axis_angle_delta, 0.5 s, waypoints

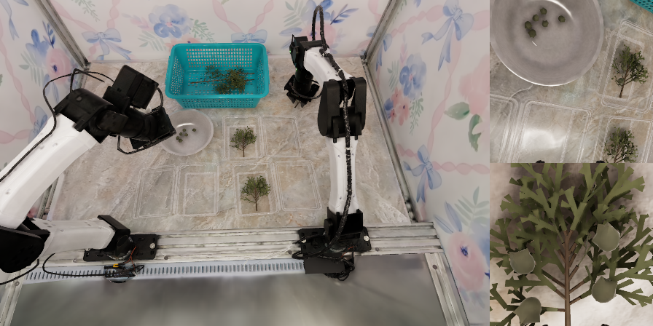R 489 -261 38, 8 -7 -99, -57 -82 1, 30. L 238 146 233, 40 -26 -88, 24 -90 37, 32. Camera -169 -39 838, 46 -2 -89, -4 -100 0

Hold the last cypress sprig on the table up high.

right position: 0.2 0.1 -1.8; rotation: -0.38 -0.15 0.91 0.5; gripper: 2.9
left position: 0.0 0.0 0.0; gripper: 3.1
